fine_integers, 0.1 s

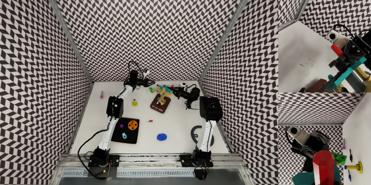R 505 -206 146, 52 86 3, 1 2 -100, 15. L 561 -51 175, 11 -98 -13, -82 -17 55, 37. Camera -120 56 881, 63 1 -78, 0 -100 -2
50537,-20600,14569,-15027,4200,-4303,1530,56112,-5091,17482,16054,-7519,8100,3743

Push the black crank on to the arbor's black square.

51027,-21076,14572,-15039,4053,-4251,0,56110,-5092,17504,16047,-7526,8109,3820
